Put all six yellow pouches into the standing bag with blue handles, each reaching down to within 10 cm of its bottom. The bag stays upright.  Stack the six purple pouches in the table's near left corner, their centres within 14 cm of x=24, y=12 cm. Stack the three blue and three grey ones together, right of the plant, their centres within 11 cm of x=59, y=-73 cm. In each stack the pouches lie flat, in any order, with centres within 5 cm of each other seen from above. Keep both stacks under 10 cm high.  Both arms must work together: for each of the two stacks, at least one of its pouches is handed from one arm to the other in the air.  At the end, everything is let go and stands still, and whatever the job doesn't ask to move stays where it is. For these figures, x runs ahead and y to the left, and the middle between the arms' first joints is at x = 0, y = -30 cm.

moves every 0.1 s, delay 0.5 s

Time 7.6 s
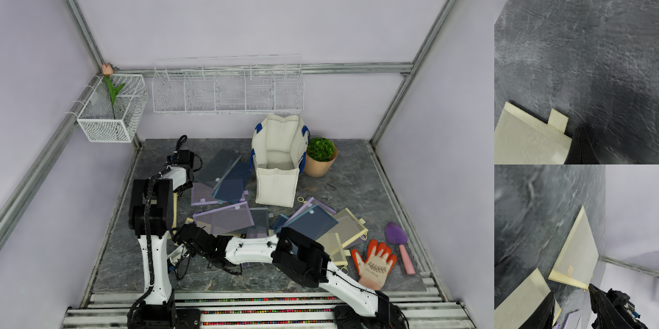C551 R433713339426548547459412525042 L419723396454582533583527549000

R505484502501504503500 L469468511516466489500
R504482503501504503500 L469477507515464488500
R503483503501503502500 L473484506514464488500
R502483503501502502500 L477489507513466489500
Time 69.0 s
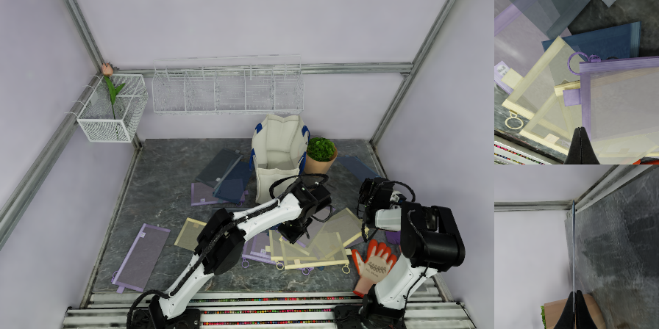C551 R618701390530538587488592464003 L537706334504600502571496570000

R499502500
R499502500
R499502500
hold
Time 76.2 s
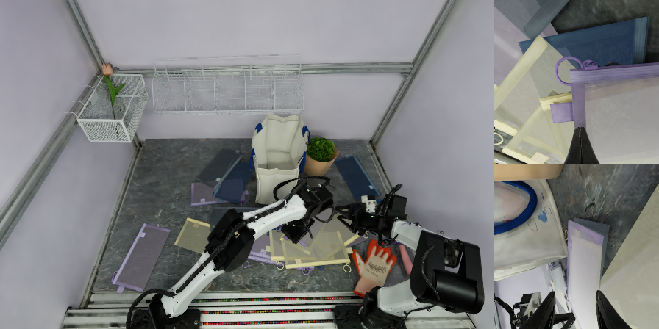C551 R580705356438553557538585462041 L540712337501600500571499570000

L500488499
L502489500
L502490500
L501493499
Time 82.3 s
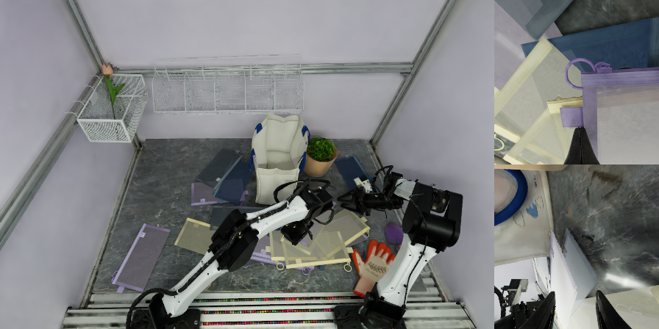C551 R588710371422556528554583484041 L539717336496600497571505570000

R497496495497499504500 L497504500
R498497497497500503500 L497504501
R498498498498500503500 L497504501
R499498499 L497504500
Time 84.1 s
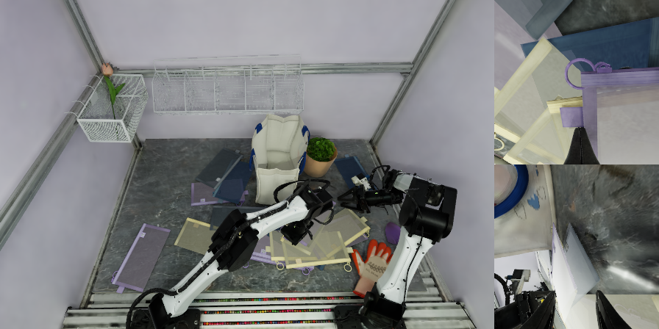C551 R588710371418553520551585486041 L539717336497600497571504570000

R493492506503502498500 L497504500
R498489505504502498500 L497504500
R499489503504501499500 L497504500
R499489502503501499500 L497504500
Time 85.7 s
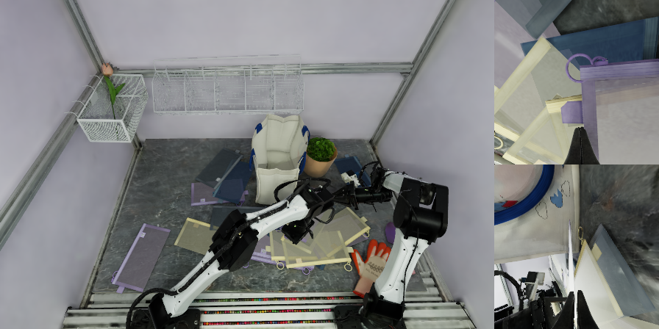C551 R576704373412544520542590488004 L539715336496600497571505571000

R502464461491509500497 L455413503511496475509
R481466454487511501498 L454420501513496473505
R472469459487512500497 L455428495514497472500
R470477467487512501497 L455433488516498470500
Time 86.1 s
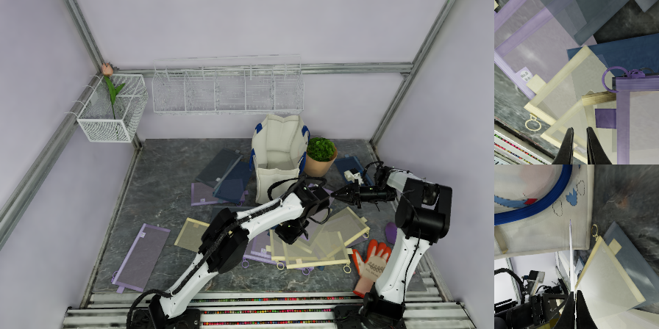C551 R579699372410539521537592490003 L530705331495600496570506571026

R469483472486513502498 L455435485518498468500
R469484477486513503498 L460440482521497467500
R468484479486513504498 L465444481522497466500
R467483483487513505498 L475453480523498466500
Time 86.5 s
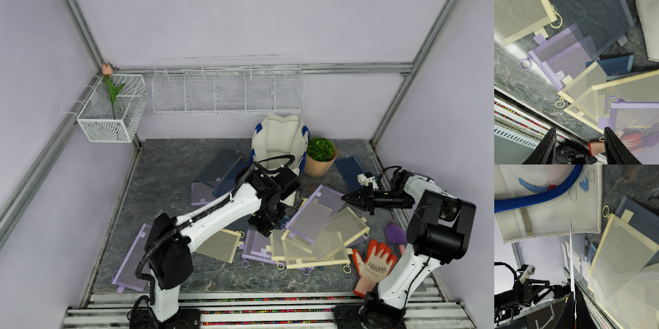C551 R580686359412539528535592481003 L513681331516598506563485576047

R466482487488513506498 L482458481524499466500
R465480493489513508498 L494466483524500466500
R464477499490514510498 L502468485524501464500
R467477506492514511498 L511471490522503465500
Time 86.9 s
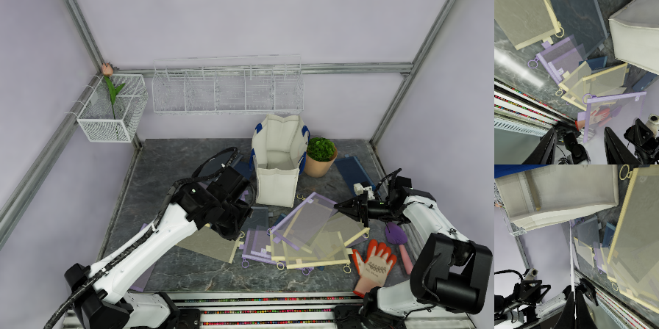C551 R568678346414540532530590469003 L494664325542588524548456576047

R470477510494515512498 L516470494521504466500
R479479515497514511498 L518470498518505471500
R485481517498513509498 L517469499517505475500
R494485519501512506498 L513466499514504481500
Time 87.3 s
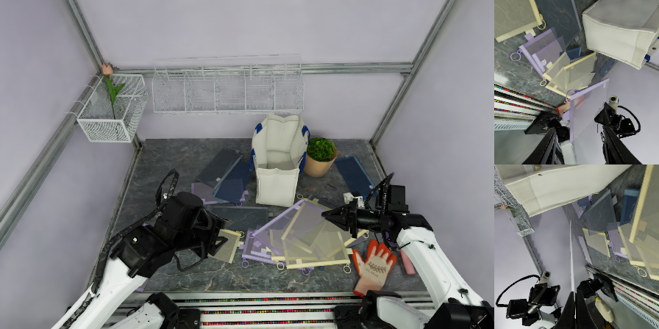C551 R554671336413537533521589459003 L485658317563566542528431566047

R498490518502510503498 L509466499512503485500
R502494516503508501498 L506468498511503489500
R502495514504506500498 L504473497509503491500
R502496512504505500498 L503477496508503493500
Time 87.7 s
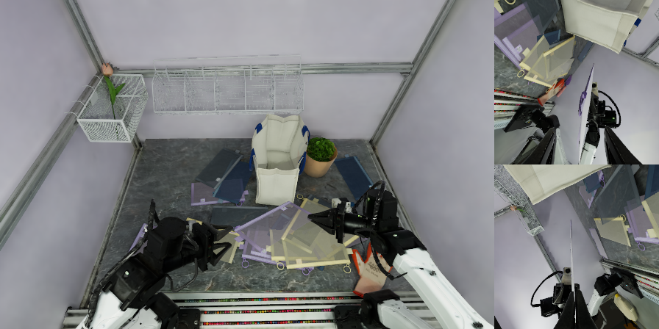C551 R543666333412530536509586450003 L487660315577543548510418557047

R502496511504504499498 L503479495507503493500
R501497509504503499498 L502483496506502495500
R501499506503502499498 L501488498504501496500
R500499504 L501494499
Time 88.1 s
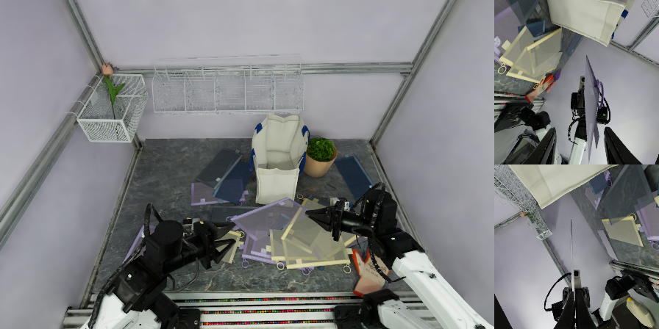C551 R541664334412527540503585448003 L489657316580533550503415553047

R500500502 L501498499
hold
hold
hold
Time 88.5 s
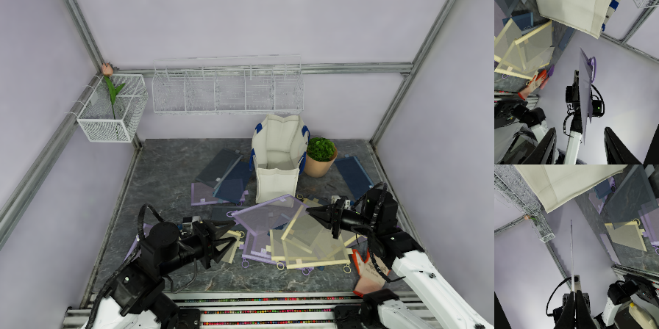C551 R542663337414527543502587450003 L489652315582527550499412548047

hold
hold
hold
hold
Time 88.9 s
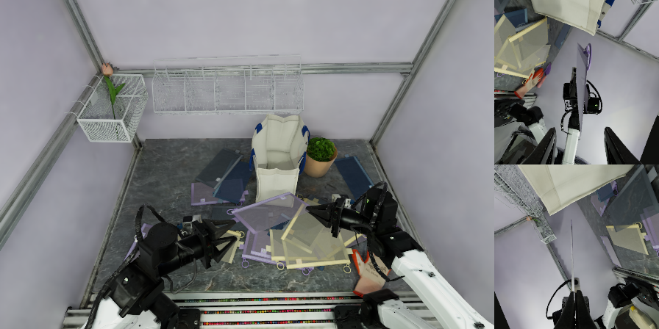C551 R542663338415526545501587451003 L490651315583524550498412547047

L512508514500500500500
L525515528500501500500
L534517533500501500482
L535511530501500499482
L521494517505499497474
L508487509506498496483
L500488505504498497477
L499493503502499498485
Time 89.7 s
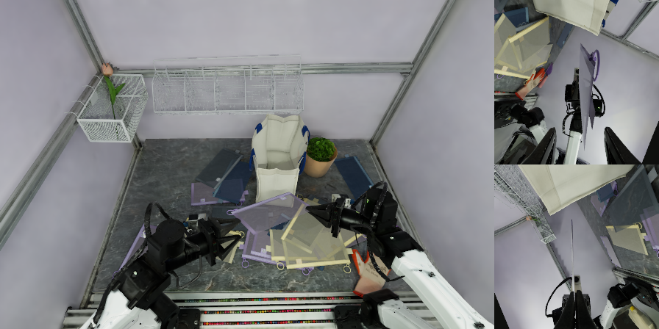C551 R542663338415526545502587452003 L494655319584527547500413549043

L499496502
L499497503
L499497502
L500497502
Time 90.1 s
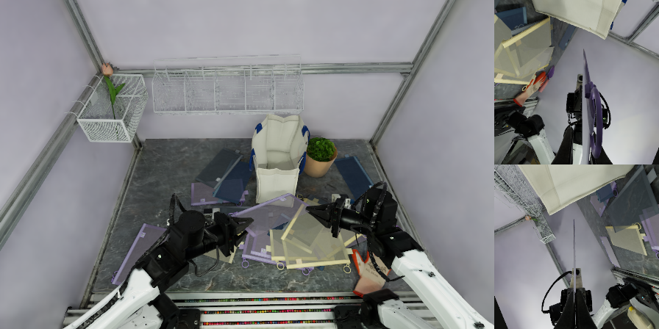C551 R542663337415527545502588452003 L501658324584527547500413549009

L500497502
R500499500500500501538 L500498502
R500499500500500501538 L500497502
R500499500500500500525 L500498501
L500498501
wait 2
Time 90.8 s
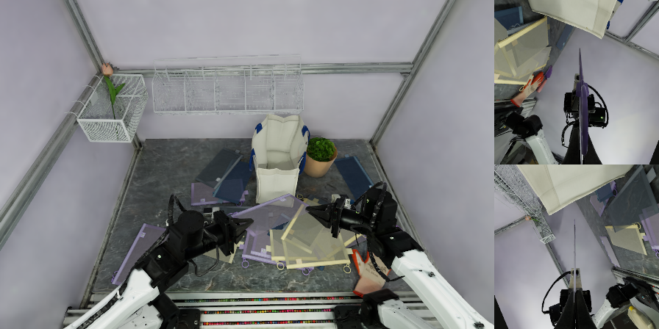C551 R542663337414527544502587451009 L501657324584526548500412548002

R510498496
R519495491 L500498500
R532491483 L479512492500498506498
R538487477 L457525485499496512498
R530502490502492495500 L438539484499492517498
R518519503503486490500 L432555485496491522498
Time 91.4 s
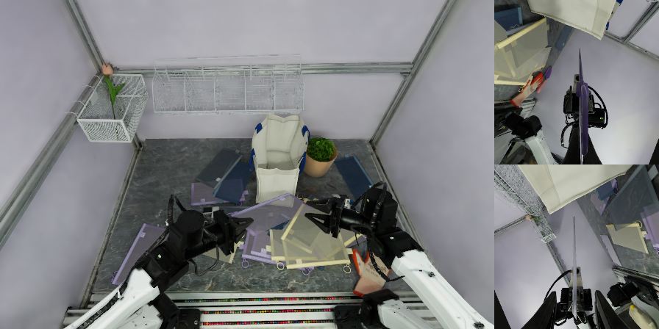C551 R542663337414526544501587451039 L501657325584526548499412548002

R510536513504482487500 L431563493493489524498
R511544518504482486500 L431564498491488524498
R516539517509483486500 L431553498492488521498
R518530518514482486500 L435544496494489518498
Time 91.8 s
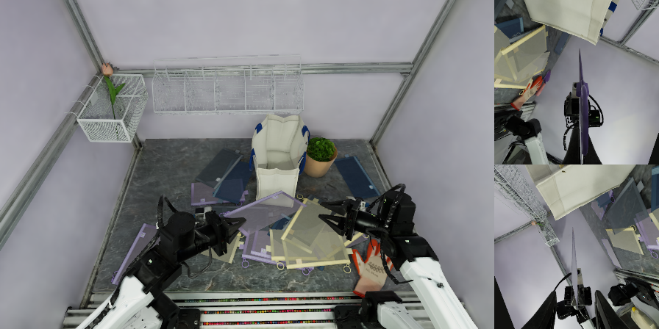C551 R553660335417526549499588452039 L493656324581525554498410545002

R520531517514482488500 L438536492495490514498
R521534516513481489500 L440529491497491512498
R523536513512481490500 L441525486498491510498
R524536513511481490500 L443520483501491509498
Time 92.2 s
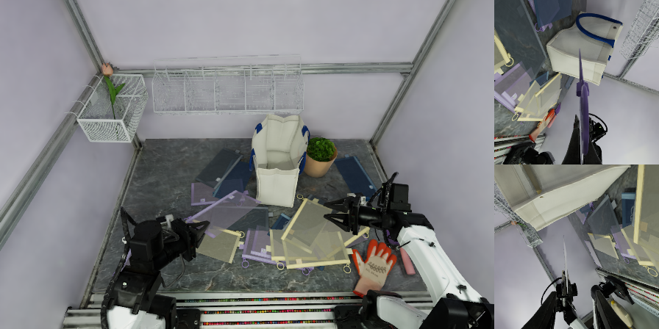C551 R559673342415538537516585450039 L466666327559538571504411545002

R526537510511481490500 L447519476502491509498
R527538508510481491500 L450521473502491508498
R525535504508481492500 L460522471501493507498
R523532501506482494500 L468523471501495506498
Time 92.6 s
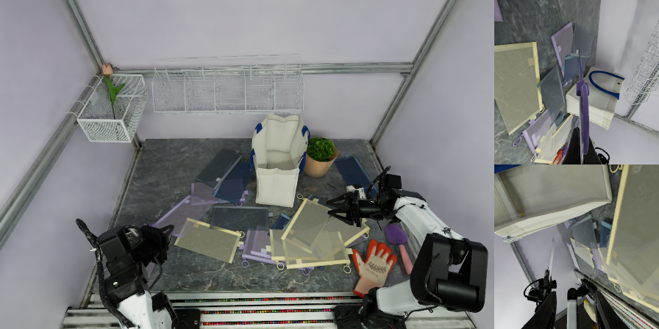C551 R566684350415544528533587463039 L439676328530550581504414551002

R517523497504485496500 L482519477501498505498
R513517494502488498500 L492517482501500503498
R507508491499492499500 L505511492501503501498
R503503490497495500500 L512506497502504499498
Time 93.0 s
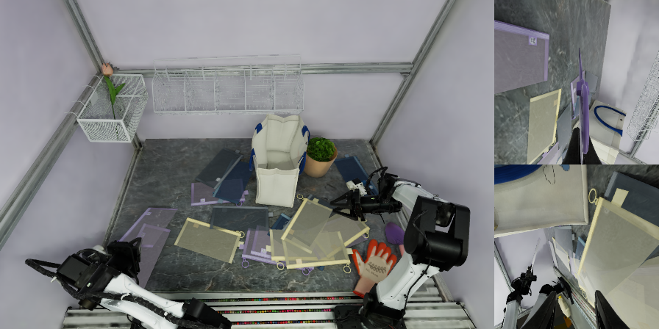C551 R575697358416550520546586480039 L414684321506553585499415553002

R500500490495497501500 L516504501502504496498
R499500490494498502500 L516504502502503494498
R499499491494499502500 L516504502502502493498
R499499491494499502500 L516504502502502493498
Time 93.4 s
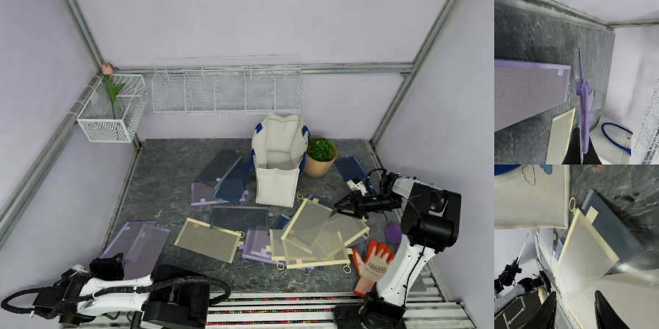C551 R581705360417553513553585494039 L402690313495555583499416555002

R499500492494499502500 L514503502502502493498
R499500494495500502500 L510501502502501495498
R499500496496500501500 L506500501501501497498
R499499497 L503500501
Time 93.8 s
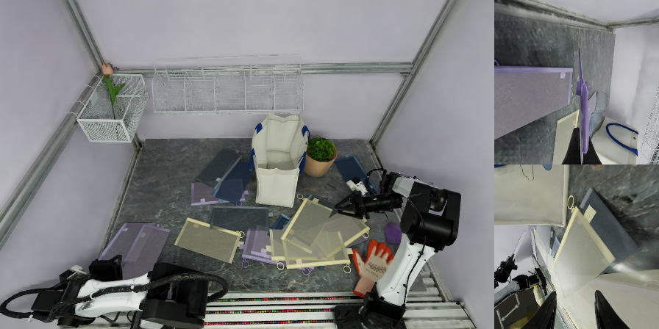C551 R581706360417554512554584497039 L402690312495555583503417555002

hold
hold
hold
hold
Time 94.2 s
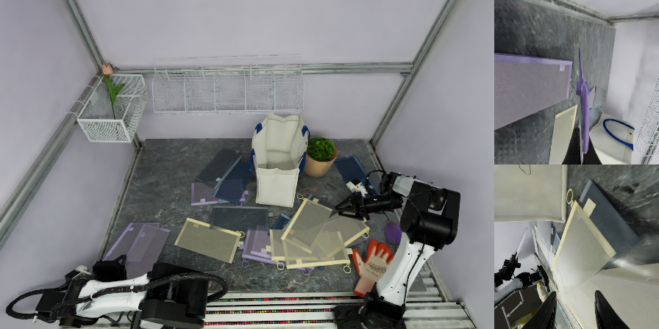C551 R581706358416553509553585494039 L405691312498554584500416554002

R500499501501502500500 L501510502
R500499502501503500500 L502520505
R499497502501505500500 L502521504
R499495503501508500500 L498514503
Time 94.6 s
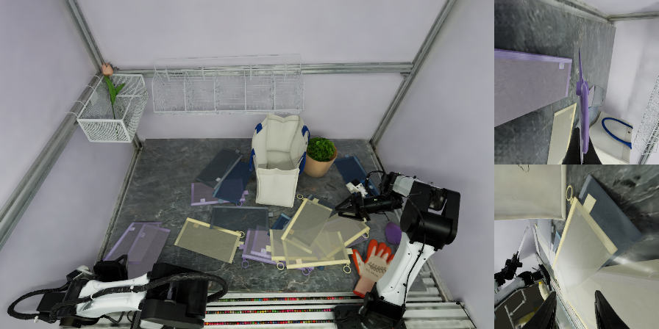C551 R581706358416553508553585492039 L406691312499554584499416554002

R499492504502509500500 L492506500500498504540
R499488506503510500500 L493505499500499503540
R499487508504511500500 L495520494498499502526
R499488508504511501500 L497535490497500502500
R499488508504510502500 L497549486495500502500
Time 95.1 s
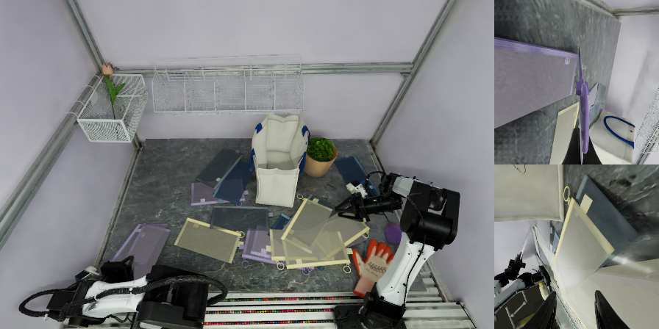C551 R581707357416554509553584490039 L408697313502553584497416553002

R499488509505510502500 L495554483494500504500
R499489508504508502500 L492538476490501508500
R499488507505507502500 L490521468487502511500
R499489507505504502500 L490508463484503511500
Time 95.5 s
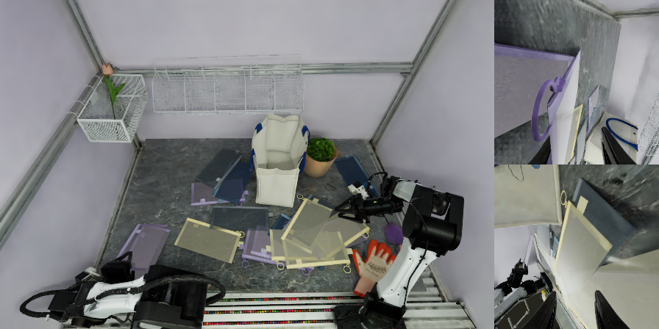C551 R581706357418555515553583484039 L407700313501553585498415553041

R499490505505503502500 L496505461483505507500
R499491505504502502500 L504487466486506502500
R498491504504502502500 L509470470490506499500
R499492503504501502500 L518469496488515496460
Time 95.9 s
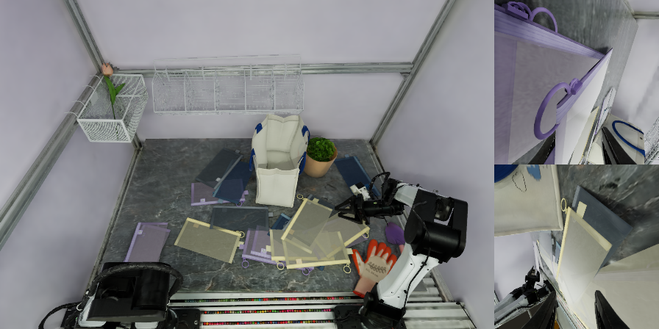C551 R581705358420556521552583480039 L408714308501556583491417556041

R499494502503501501500 L529478520484523493460
R499497501 L544488541480528489480
L545491541477523488500
L543490539474517492500
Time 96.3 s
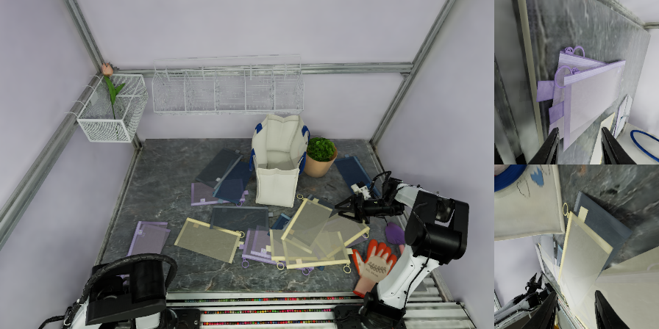C551 R581704359420555524551583479039 L403713297494565576498424565041

L542489539473513497500
L545490537475509502500
L545490537477505507500
L546491535481501510500
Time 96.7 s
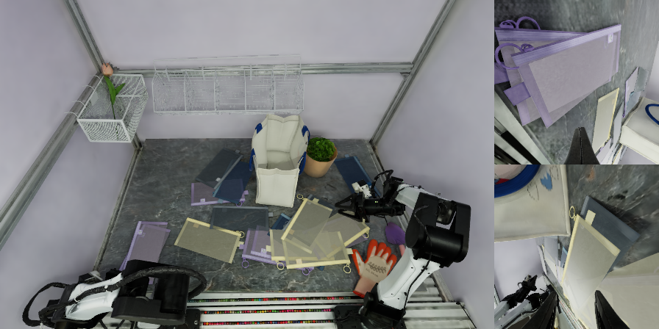C551 R581702359420553526550585482039 L413705306517574565521433571000

L548491535484499513500
L550492533489496514500
L553492532492495515500
L556494529496494516500
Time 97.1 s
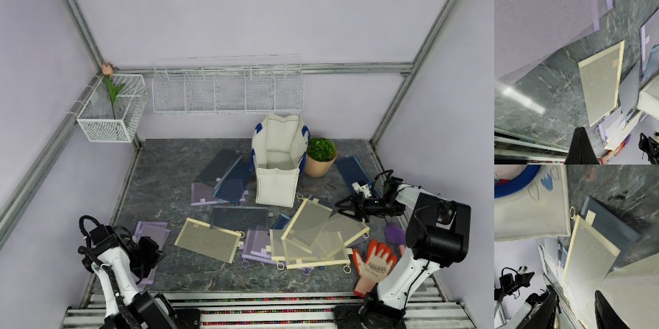C551 R581702359420553527550585482039 L434701319539585537544448574000

L559495527499495516500
L561497524502494515500
L562498522504494515500
L564500518506494514500
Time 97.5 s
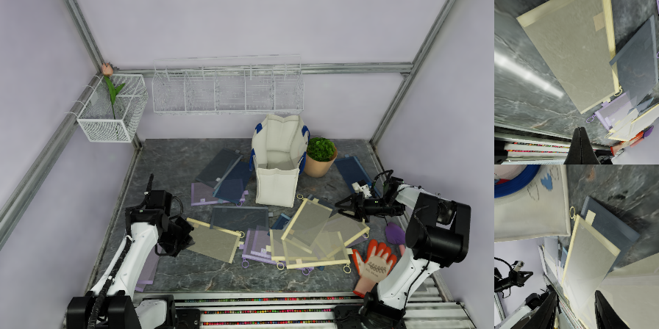C551 R581702359420553527550585482039 L457698327536592514560465572000

L566501515508494513500
L566504511509494513500
L565505509510493512500
L564508505511493512500
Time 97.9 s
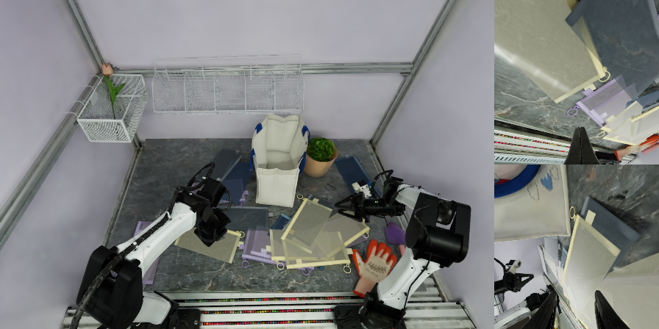C551 R581702359420553527550585481039 L481698331526596505569477568000

L563510502512494511500
L556511500513494511500
L549511500513494510500
L534509503512494508500
